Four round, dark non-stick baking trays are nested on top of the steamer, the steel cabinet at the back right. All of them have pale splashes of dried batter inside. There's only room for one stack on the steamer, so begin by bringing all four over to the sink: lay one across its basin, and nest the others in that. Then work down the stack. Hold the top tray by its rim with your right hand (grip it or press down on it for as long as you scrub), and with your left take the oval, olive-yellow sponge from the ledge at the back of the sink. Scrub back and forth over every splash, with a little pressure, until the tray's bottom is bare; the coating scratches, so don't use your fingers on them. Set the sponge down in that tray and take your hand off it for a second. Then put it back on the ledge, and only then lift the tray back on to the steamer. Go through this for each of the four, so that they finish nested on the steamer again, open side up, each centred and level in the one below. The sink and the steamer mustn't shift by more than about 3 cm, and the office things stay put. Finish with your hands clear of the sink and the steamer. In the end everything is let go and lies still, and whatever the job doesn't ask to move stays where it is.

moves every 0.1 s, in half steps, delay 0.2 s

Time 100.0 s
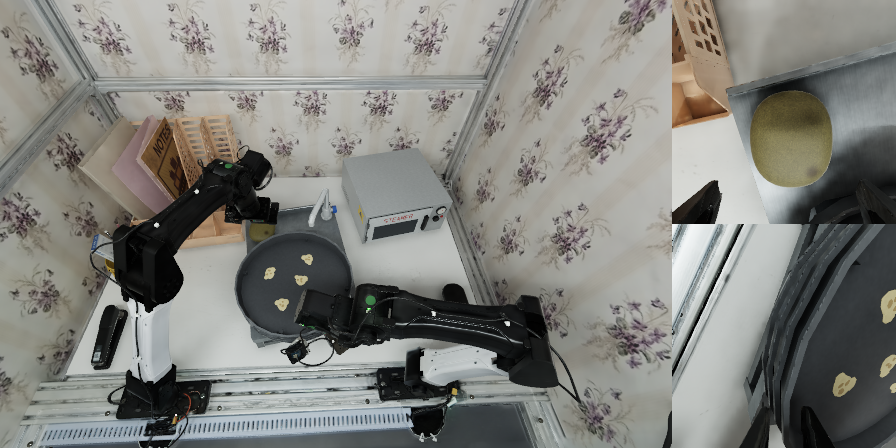C552 R499676314476591534447458574019 L448678389501596527600499498088

hold
L502512509
L504524515503496500500
L503536520503494500500
L503542520503494500500
L499540516
L497536512
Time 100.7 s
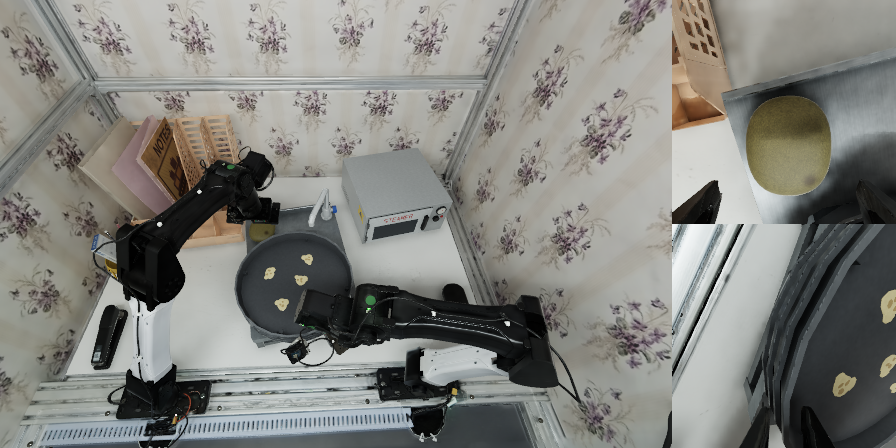C552 R499676314476591534447458574019 L449681391501596527600499499088

L497532512
L497530512
L496532511
L495532509
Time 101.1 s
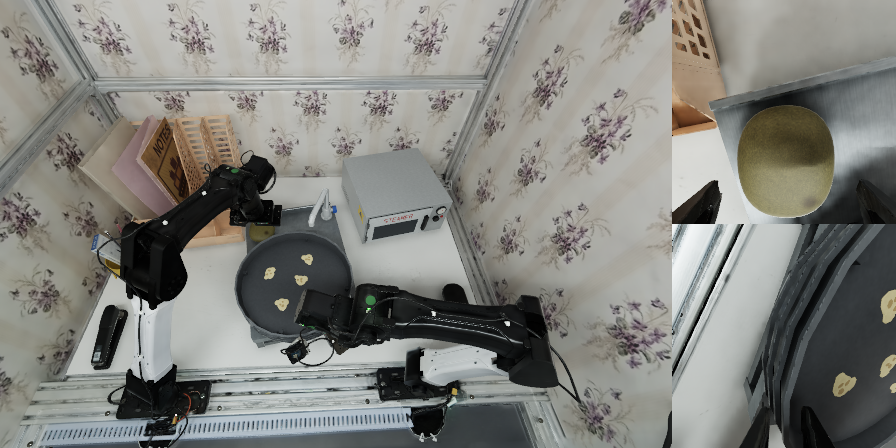C552 R499676314476591534447458574019 L449685392502596528600498500088

L493532508
L493528508
L493522508
L494518505
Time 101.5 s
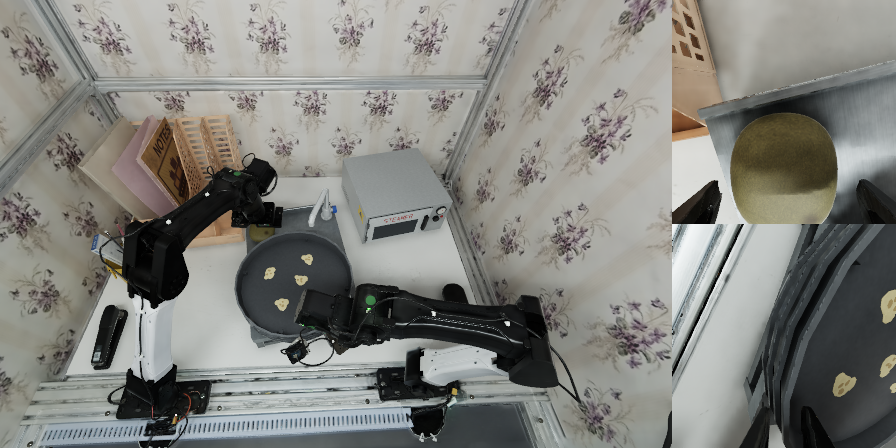C552 R499676314476591534447458574019 L449687393502596528600498500088

L492514503
L494514502
L493514501
L494512502
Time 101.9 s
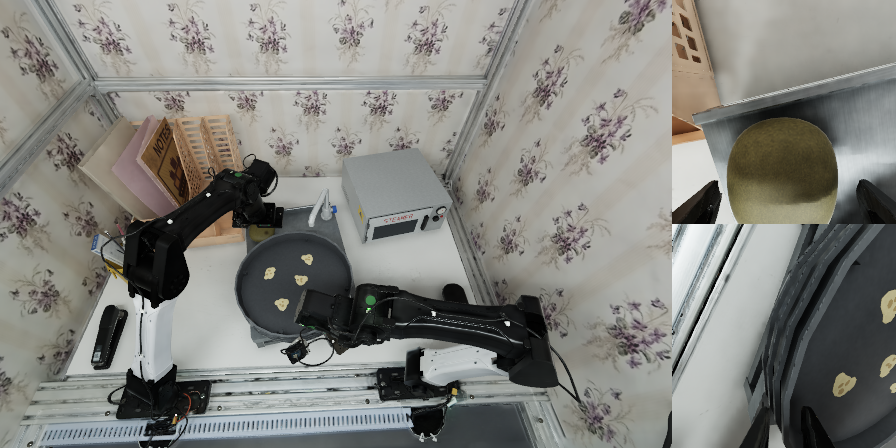C552 R499676314476591534447458574019 L450688393502596528600498500088

L494508502
L497502502
hold
hold
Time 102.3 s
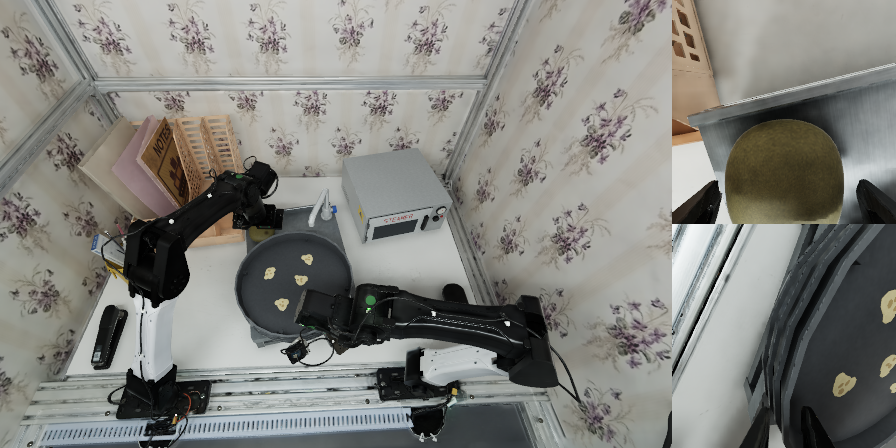C552 R499676314476591534447458574019 L449689393501596528600499500088

hold
R501500502500500500480 L500500500500500500460
R501500502500500500480 L500500500500500500460
R501500502500500500494 L502500499500500500460
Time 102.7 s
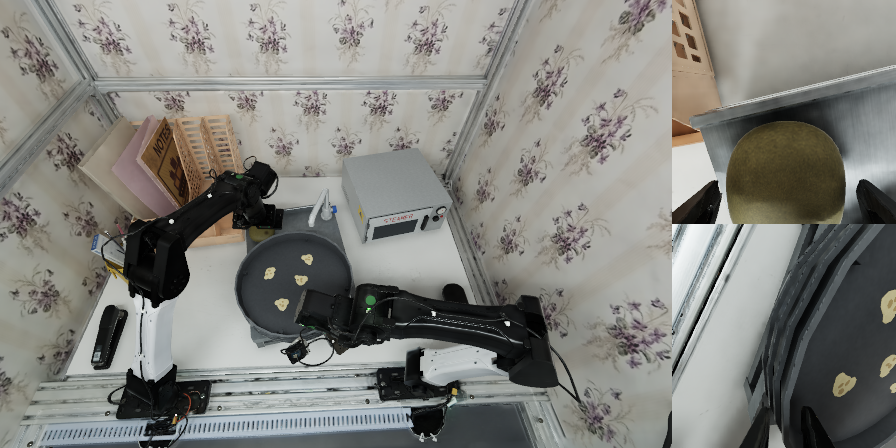C552 R499676314476591534447458574005 L449689394500596528600499500069

L500500500500500500460
L500500500500500500460
L500500500500500500460
L502476499
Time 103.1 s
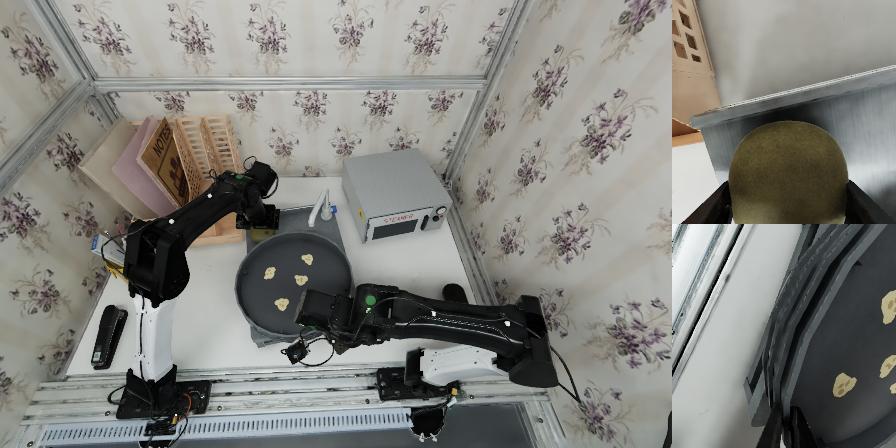C552 R499676314476591534447458574005 L449689393500596528600500500068

L500450500
L500422500500514500490
L500402500500528500490
L498426491497528500490
L496438482493536501490
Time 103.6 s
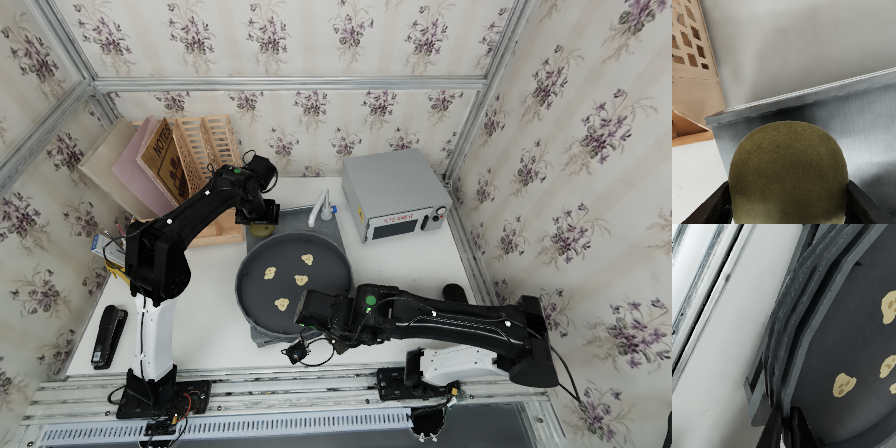C552 R499676314476591534447458574005 L450680395502595531600499496068

L494446476488542501490
L503442468491550502490
L511442459494554499490
L521462433492558499490
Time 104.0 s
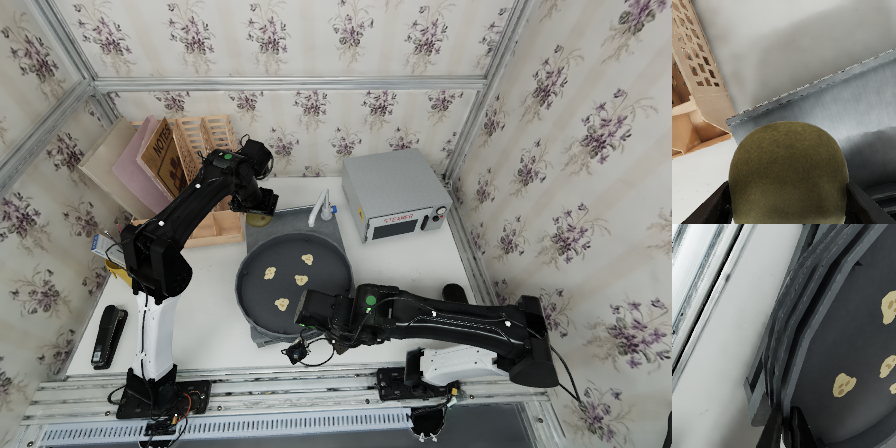C552 R499676314476591534447458574005 L450670395506595530598501479068

L531462420495558496490
L538458409501560494490
L549450406505560491490
L555448411509560488490
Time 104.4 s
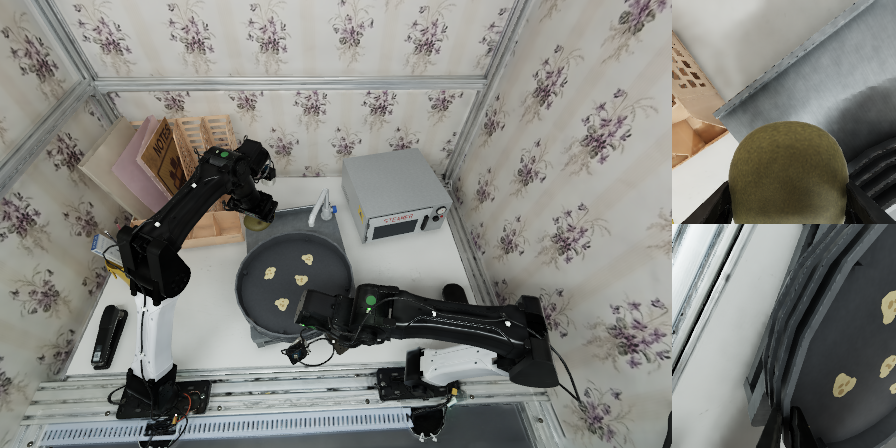C552 R499676314476591534447458574005 L451672385509598520590501456068

L557452420510560487490
L554460423507558487490
L551464422507558487490
L551464420507558487490
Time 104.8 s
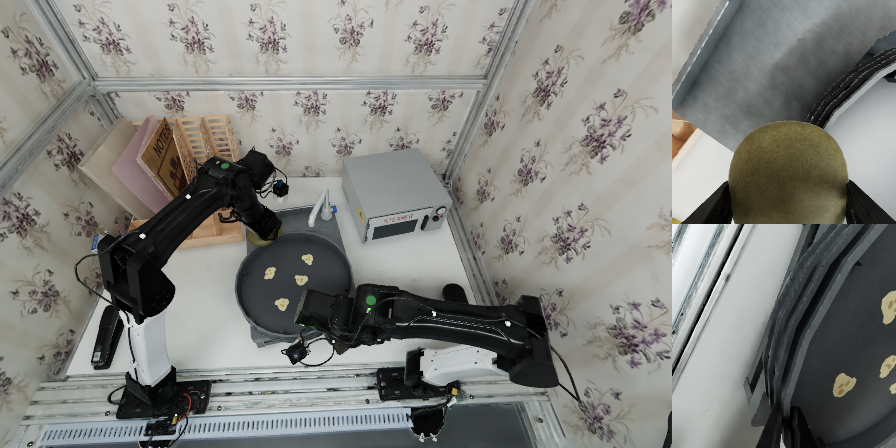C552 R499676314476591534447458574005 L458670372515598516574500433068

L552462417507558487490
L552460414506558485490
L551464412505558486490
L546474419505556486490
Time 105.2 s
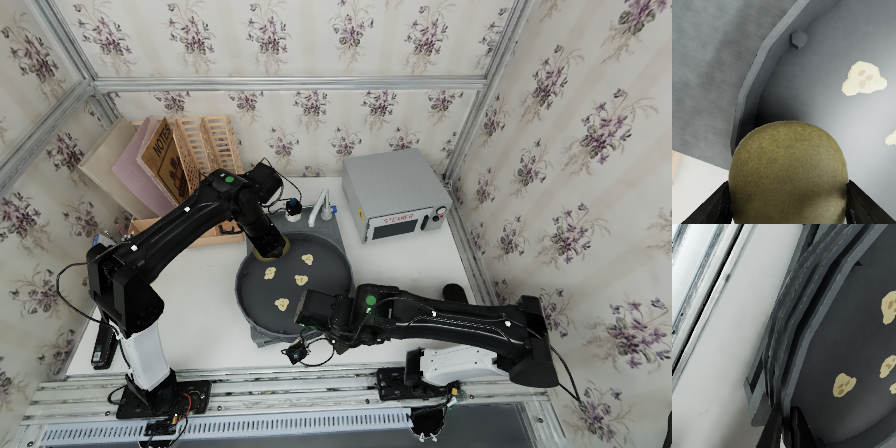C552 R499676314476591534447458574005 L465669360519597511553499415068

L542482424503554488490
L529480447502540486490
L521490466502526486490
L517498479503516485490
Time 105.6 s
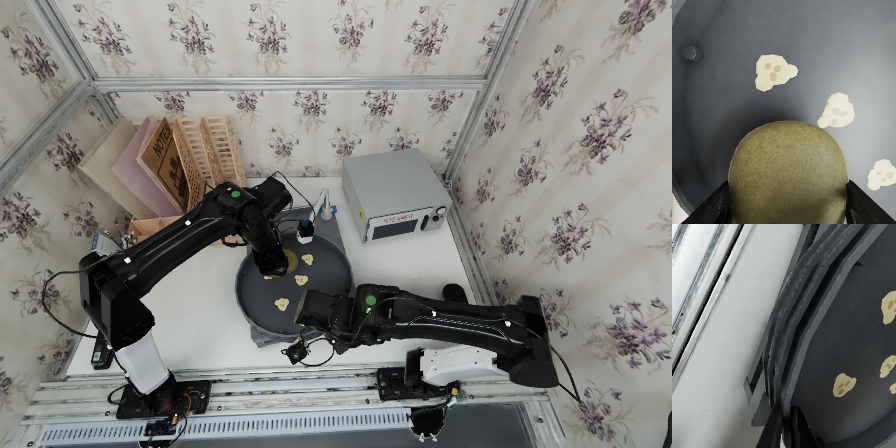C552 R499676314476591534447458574005 L470671349522598505531498405068

L514502482505510486490
L515498486505508486490
L518488491506506485490
L518484491505506484490
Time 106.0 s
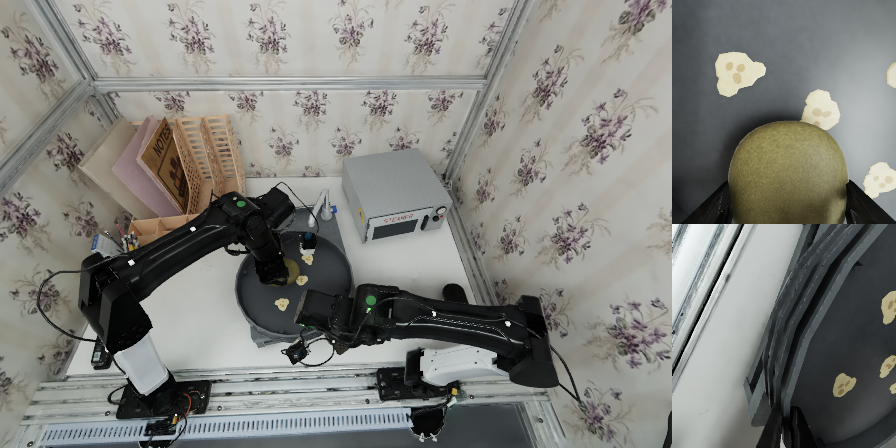C552 R500676314476591534447458573005 L470676347521598503526497404068

L517486489506506485490
L516490488505506486490
L516494488503506488490
L516496488501506489490
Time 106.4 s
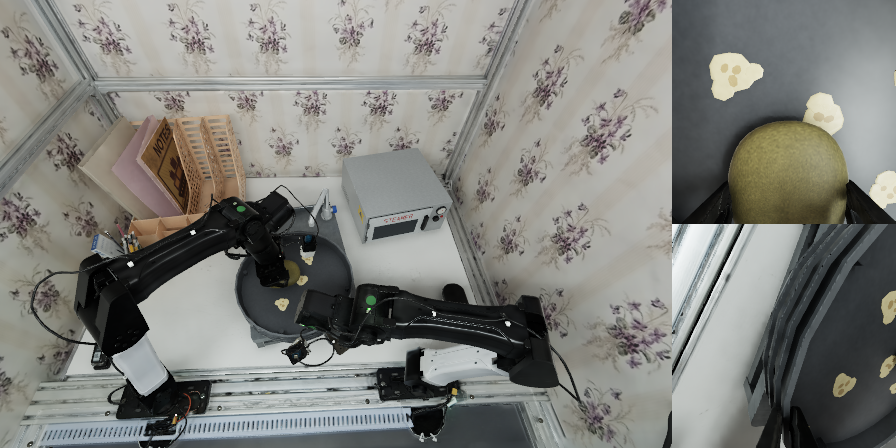C552 R500676314476591534447458573005 L470677347523597505526499403068

L516496488500506490490
L516496488498506491490
L514496489498506491490
L514494489497506492490
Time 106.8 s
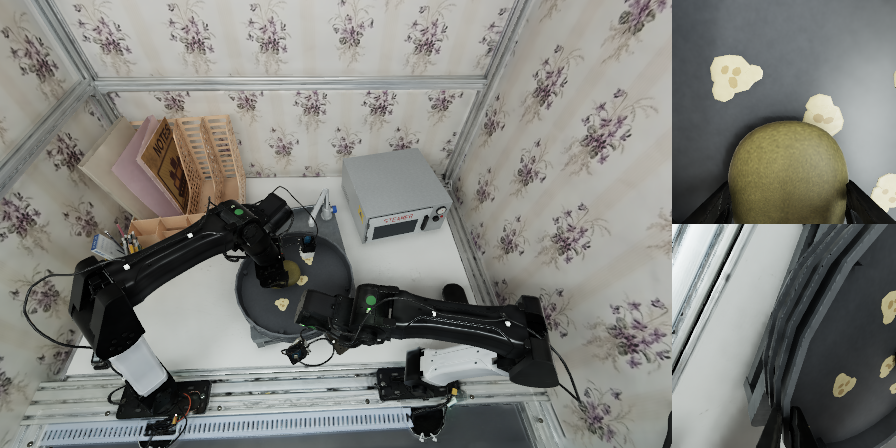C552 R500676314476591534447458573005 L470677347525597506526500403068

L513494487497506492490
L513494487497506492490
L513494487497506492490
L511496489497504492490
L509496488498504494490
L505496491
